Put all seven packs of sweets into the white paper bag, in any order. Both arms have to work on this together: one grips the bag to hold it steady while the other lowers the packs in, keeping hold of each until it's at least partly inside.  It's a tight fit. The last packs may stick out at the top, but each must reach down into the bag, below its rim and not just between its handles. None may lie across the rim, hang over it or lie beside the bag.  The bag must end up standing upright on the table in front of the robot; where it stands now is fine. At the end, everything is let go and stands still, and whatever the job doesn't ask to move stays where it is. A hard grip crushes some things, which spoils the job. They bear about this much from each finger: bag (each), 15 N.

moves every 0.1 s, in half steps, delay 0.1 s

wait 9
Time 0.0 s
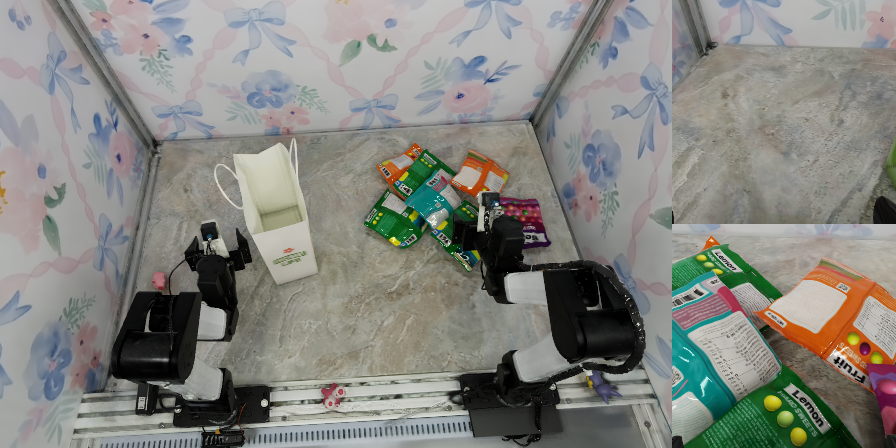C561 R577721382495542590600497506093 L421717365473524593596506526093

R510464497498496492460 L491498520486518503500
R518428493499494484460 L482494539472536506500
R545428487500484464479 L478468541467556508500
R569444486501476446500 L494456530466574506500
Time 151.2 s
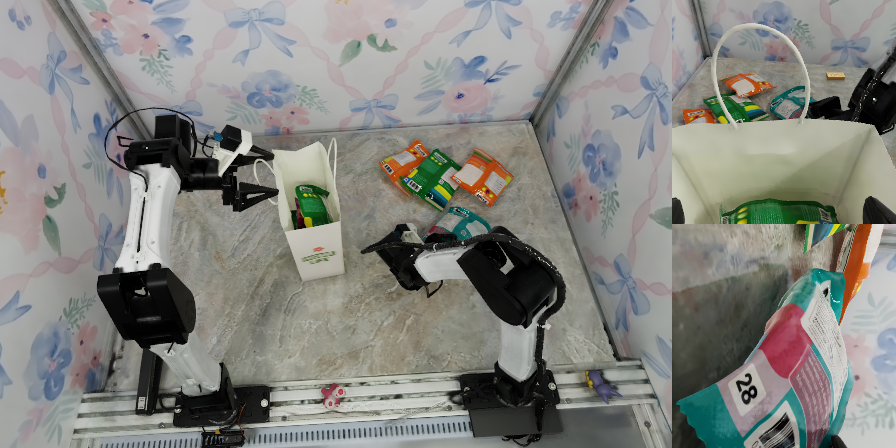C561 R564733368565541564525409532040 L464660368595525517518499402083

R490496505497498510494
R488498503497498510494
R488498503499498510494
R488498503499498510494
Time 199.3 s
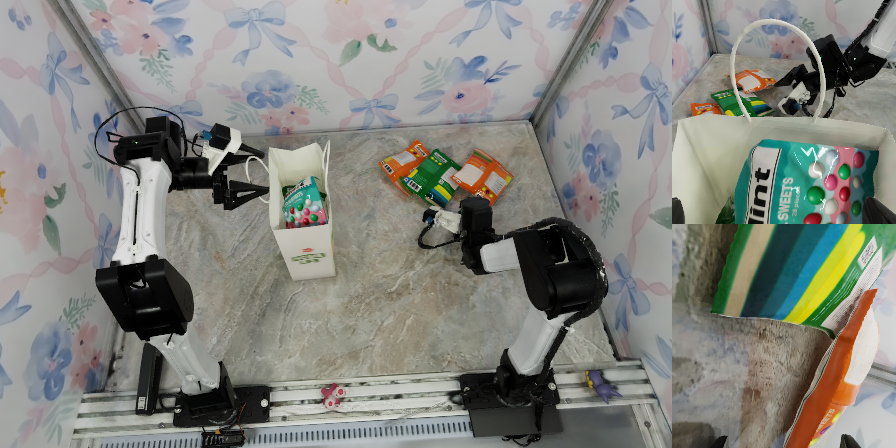C561 R579734394519553583508415552052 L459660370595525519520498402083

R511500557508500500500
R515502557
R517504561
R518506563
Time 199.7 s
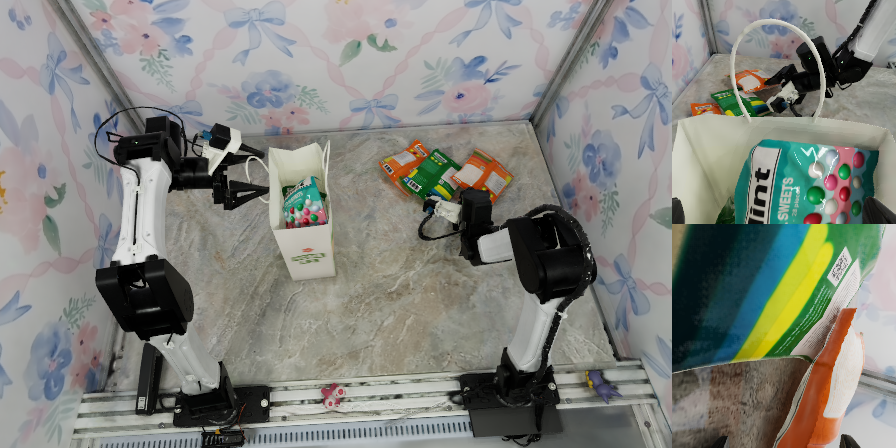C561 R580734403518548586509412547051 L459660370595525519520498402083

R519506561
R514506543
R510504527
R507502512494500500495
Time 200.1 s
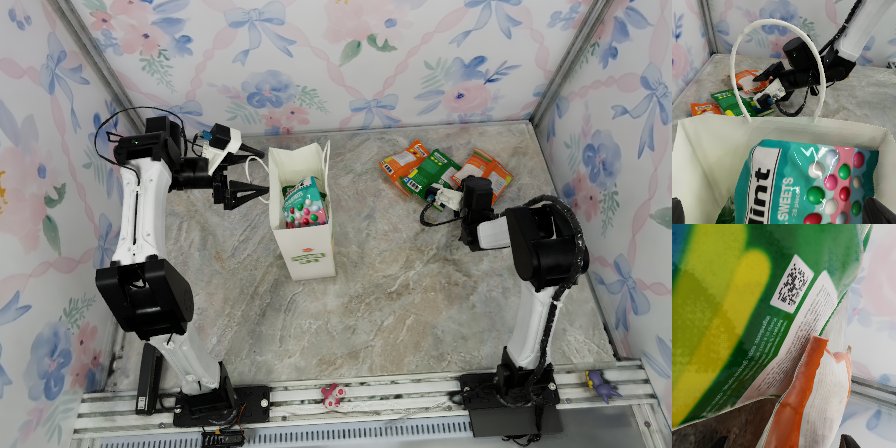C561 R582734411519547586509412546051 L459660370595525519520498402083

R507498510496502500495
R509494511496502500494
R509490513498502500494
R509488515498502500494
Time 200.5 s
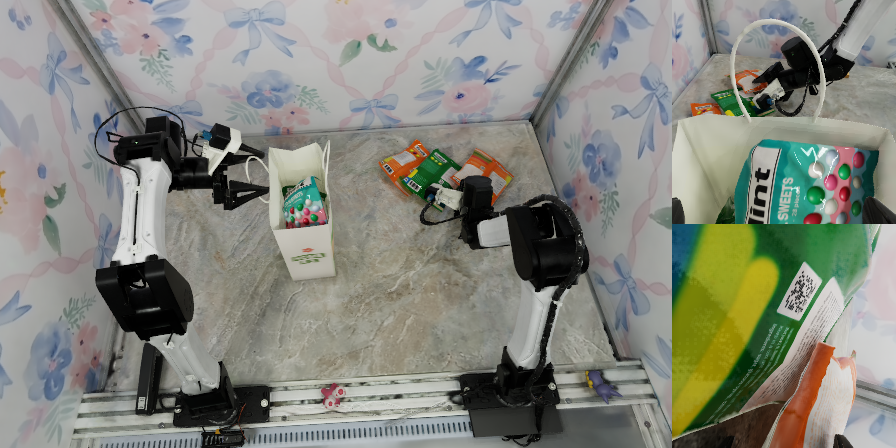C561 R582735412518548586509413548044 L459660370595525519520498402083

R509488513500502500494
R509488513500502500494
R509490511500502500494
R509490511500502500494
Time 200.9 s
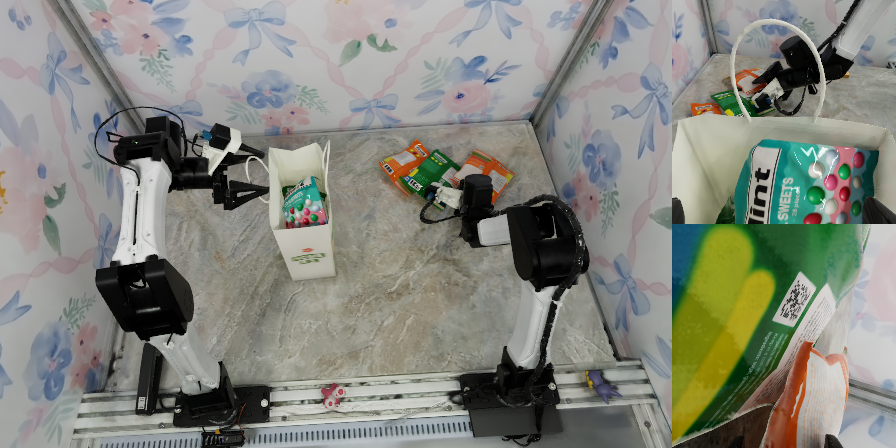C561 R582734412518548586509413548036 L459660370595525519520498402083

R510490509500502500494
R510492507498502500494
R508496504498502500494
R504500500496502500494
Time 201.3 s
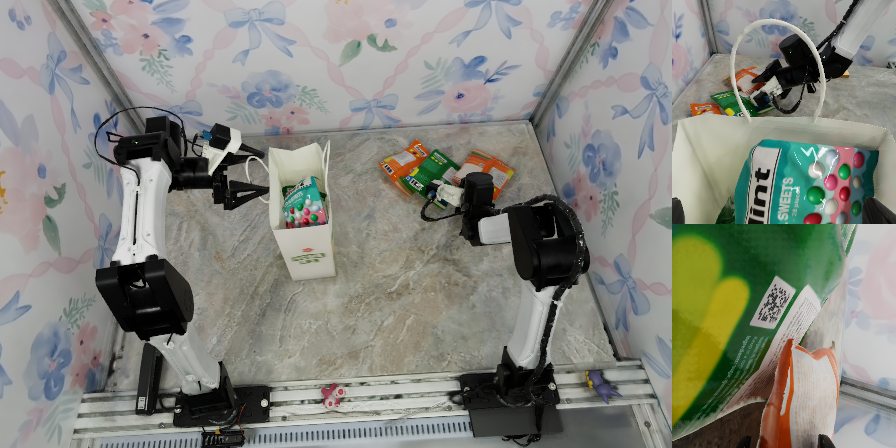C561 R582733414518547586509412547030 L459660370595525519520498402083

R502502498496500500494
R500506496496500500494
R500508492494500500494
R500510492494500500494
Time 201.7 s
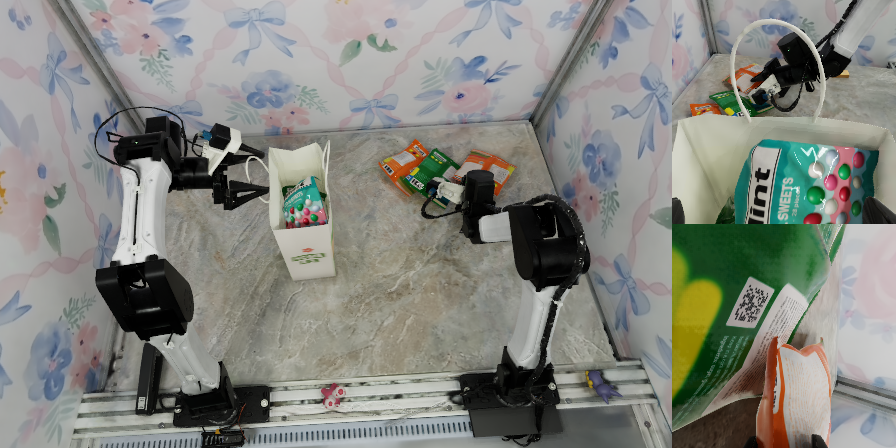C561 R583732414519548586509412547023 L459660370595525519520498402083

R500500496500500500494
R500486506508500500494
R500482508508500500494
R498484508508500500494
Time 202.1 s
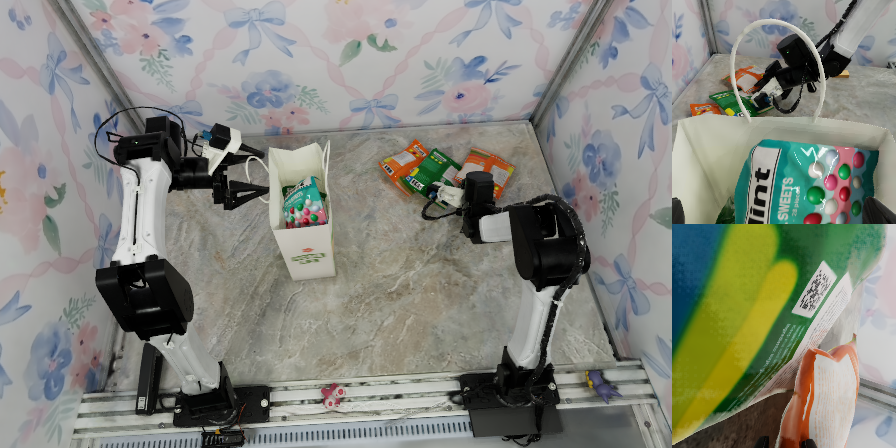C561 R583735413519552583509414551015 L459660370595525519520498402083

R498484506508500500495
R496488504
R496494502
R496494502
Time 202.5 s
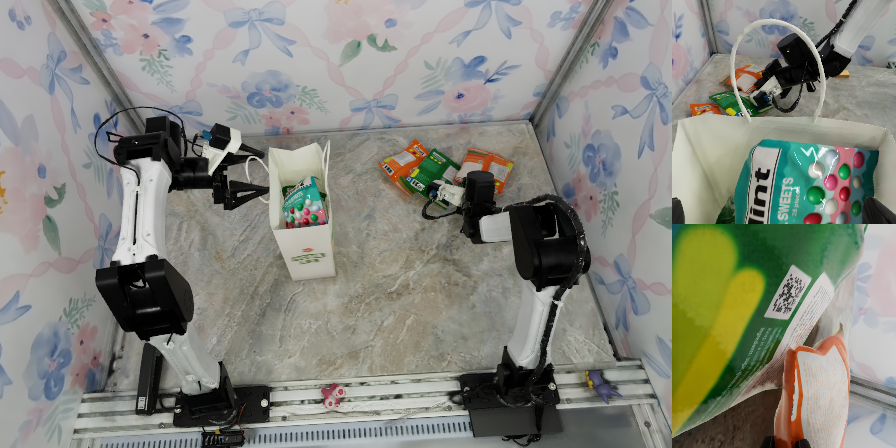C561 R583734413519550584509413549011 L459660370595525519520498402083

R498494500
R498494502
R500494502
R500494502
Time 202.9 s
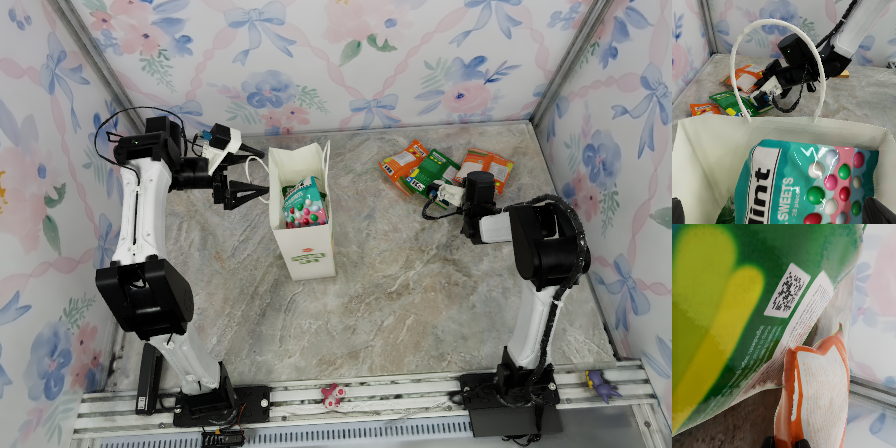C561 R583734413519550585509413549011 L459660370595525519520498402083

R500494502
R500496502
R500496502
R500496502
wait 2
R504488500503500510500
R506478500505500520500
R514454497509500545500
R524434495514500565500
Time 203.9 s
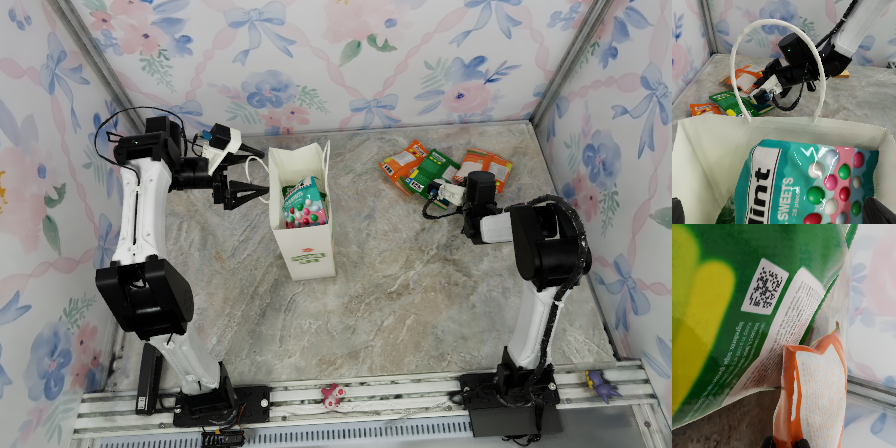C561 R583733413517549586513413547011 L459660370595525519520498402083

R541420490519500585500
R547416491520498599500
R549428485522496607500
R547434485524492612500
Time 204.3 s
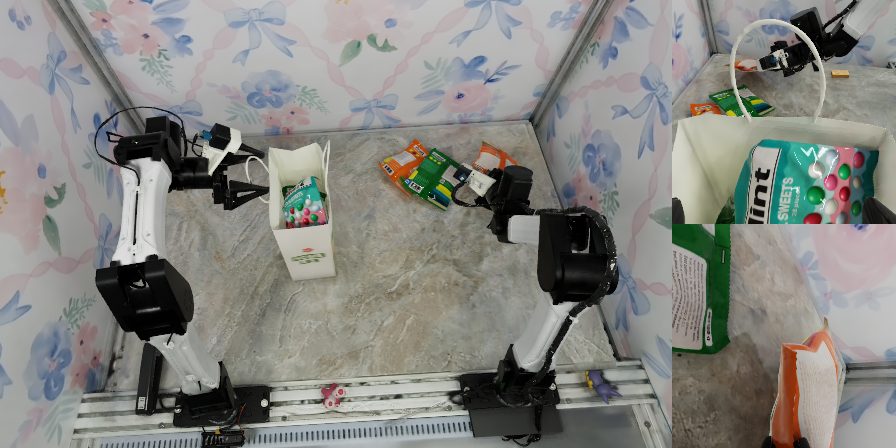C561 R593721412503544590548420537010 L459660370595525519520498402083

R511408479524488606500
R475374477524486598500
R423352480522484577500
R387348485519484561500
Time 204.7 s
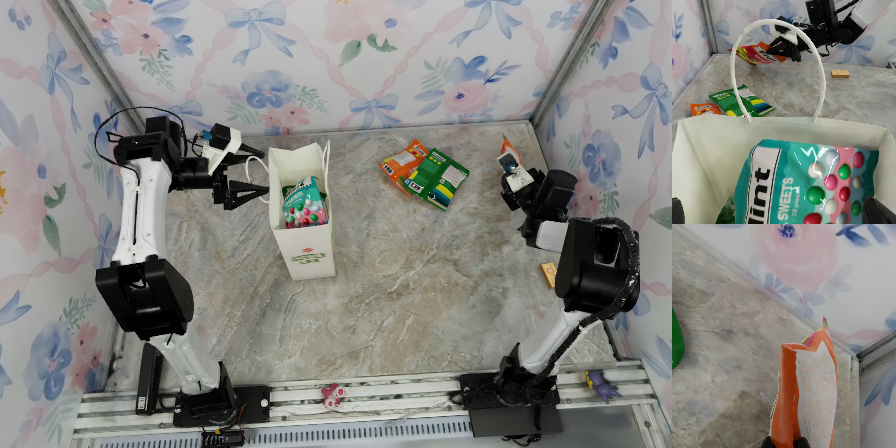C561 R601709409488532594581449528010 L459660370595525519520498402083

R364372488510484541500
R357404486498486530500
R367424478491492520500
R381424473491496514500
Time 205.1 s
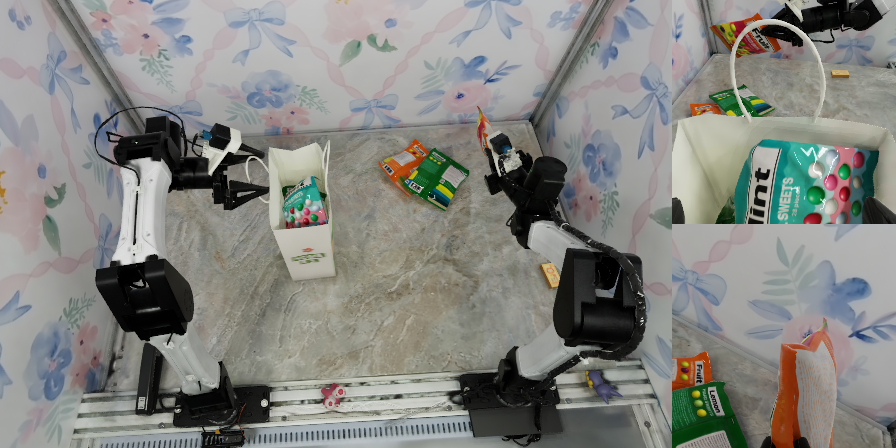C561 R578688406473520594587462533010 L459660370595525519520498402083

R392410462495500512500
R398398454499502510500
R405396440499502510500
R410398433499502510500
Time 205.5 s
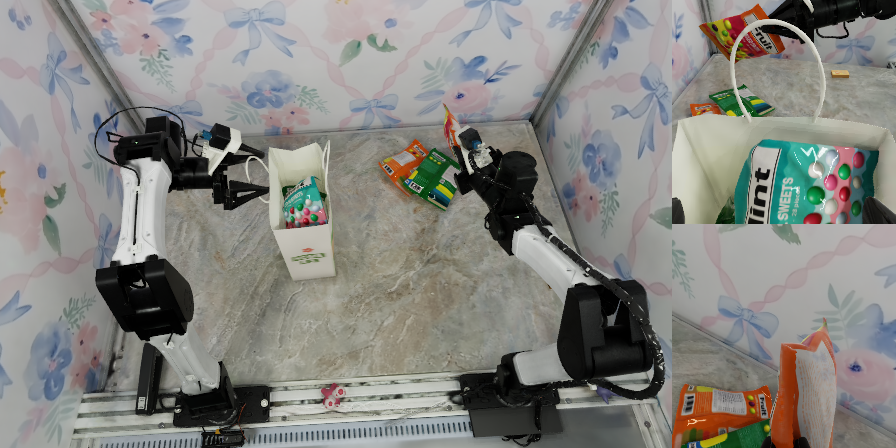C561 R557676398467521592586467538010 L459660370595525519520498402083

R420404419497502510500
R429408412497502510500
R442410400497502510500
R452410393497504510500
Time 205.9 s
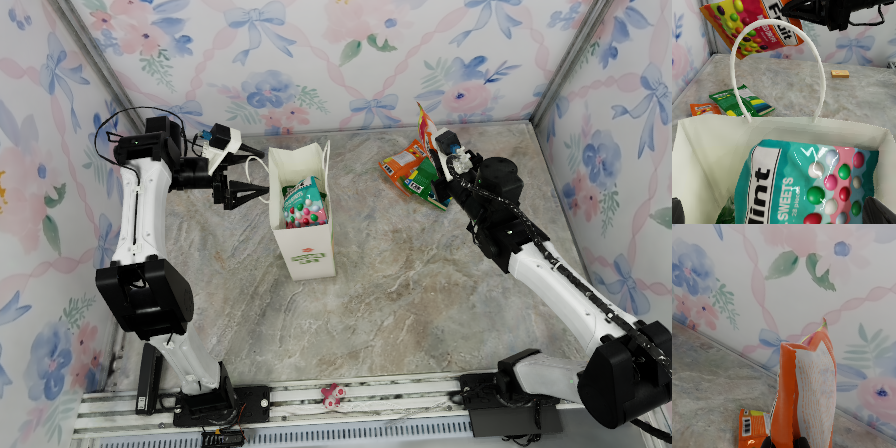C561 R541662383462518591586470542010 L459660370595525519520498402083

R469412384497504510500
R481414379497504510500
R509424374495502512500
R529430373495502514500
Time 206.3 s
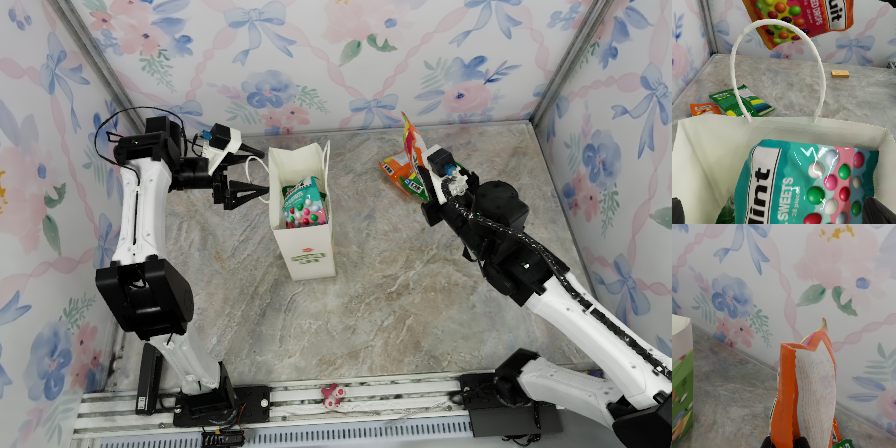C561 R532648362456515589585474546010 L459660370595525519520498402083

R525436373493502516500
R507436372491500518500
R456442397489500517500
R424452428485506513500
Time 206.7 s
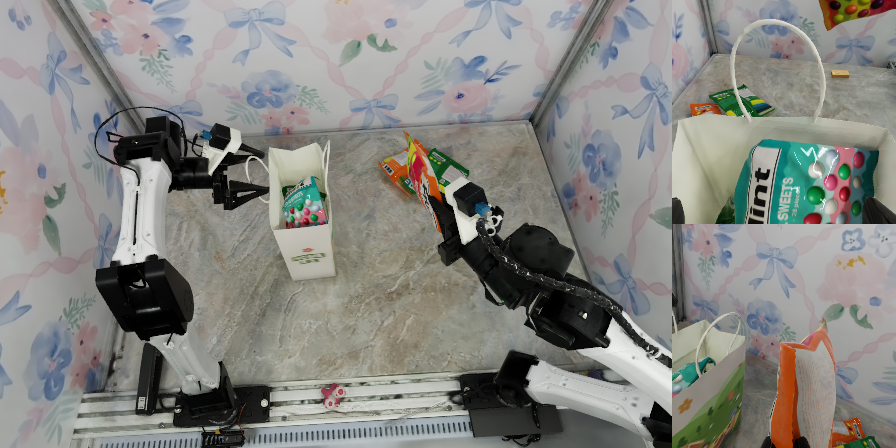C561 R532635338448510585583483553010 L459660370595525519520498402083

R396466470485514511500
R370486497486518505500
R362506496490516505500
R363504484493514512500
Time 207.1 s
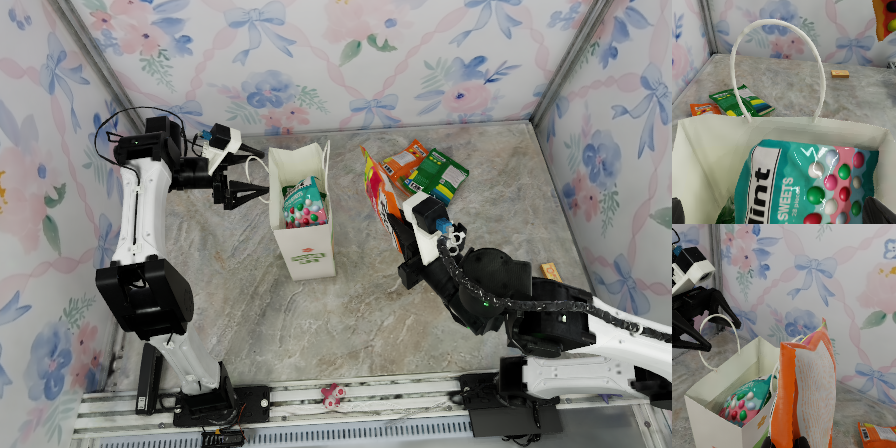C561 R512631329446514583582489555010 L459660370595525519520498402083

R370498464495508520500
R372490457497508524500
R396494462497510524500
R416500467497510520500
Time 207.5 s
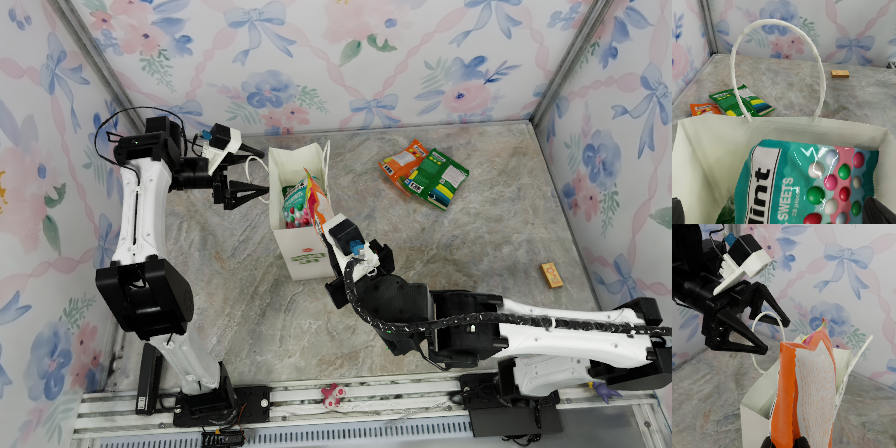C561 R489636322446515583583491556010 L459660370595525519520498402083

R457496485499510514500
R484484497499510512500
R498478504499510510500
R498480504500508508500
